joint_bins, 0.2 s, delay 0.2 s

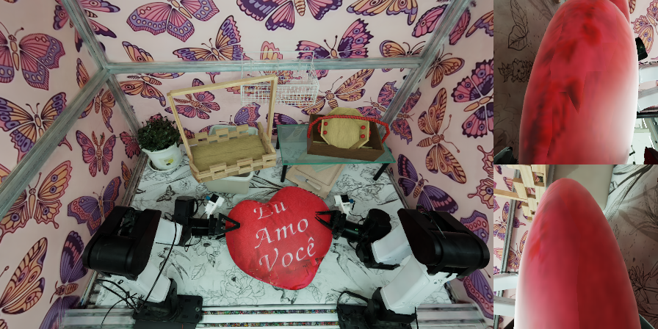R joints -1 104 13 74 -68 62, 274 -154 92, 38 92 -9, 15 -16 -98, 60. L joints -5 95 21 26 74 -29, 233 120 72, 10 -98 -20, -21 -21 95, 91. Camera -76 55 800, 63 4 -77, 5 -100 -1

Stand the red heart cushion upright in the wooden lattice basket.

128 128 128 128 128 128 60 123 133 128 141 125 119 255
